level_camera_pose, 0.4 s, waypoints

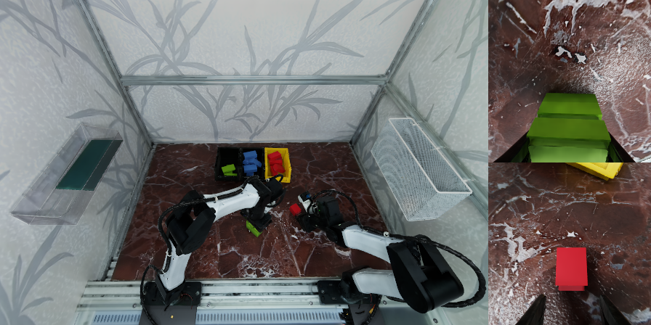R 247 843 406, -33 74 59, 88 1 48, 49. L 43 819 358, -1 100 -1, 70 0 -71, 63. Camera 884, 0 77 64, 100 0 0
R562711352467574559588501548049 L511705339499600499570500429063

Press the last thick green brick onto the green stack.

R558716358466571562588500548047 L511706339498600499571501429022
